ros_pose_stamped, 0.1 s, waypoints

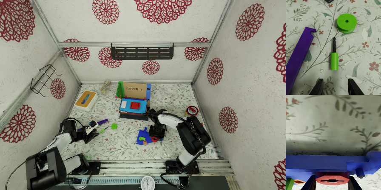R 178 -148 30, -22 11 -97, -28 -96 -5, 42. L 216 273 46, 46 -53 -71, -77 -63 -3, 34. Camera -130 -64 879, 64 0 -77, -1 -100 0
right_pose: {position: {x: 0.1781, y: -0.1482, z: 0.0297}, orientation: {x: -0.983, y: 0.135, z: 0.117, w: 0.041}}
right_gripper: {position: 0.0418}
left_pose: {position: {x: 0.2162, y: 0.2728, z: 0.0463}, orientation: {x: 0.833, y: -0.401, z: 0.351, w: 0.151}}
left_gripper: {position: 0.0337}

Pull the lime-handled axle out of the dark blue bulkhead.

right_pose: {position: {x: 0.1763, y: -0.1561, z: 0.0174}, orientation: {x: -0.984, y: 0.131, z: 0.117, w: 0.017}}
right_gripper: {position: 0.0000}
left_pose: {position: {x: 0.2183, y: 0.2720, z: 0.0493}, orientation: {x: 0.830, y: -0.401, z: 0.355, w: 0.157}}
left_gripper: {position: 0.0342}
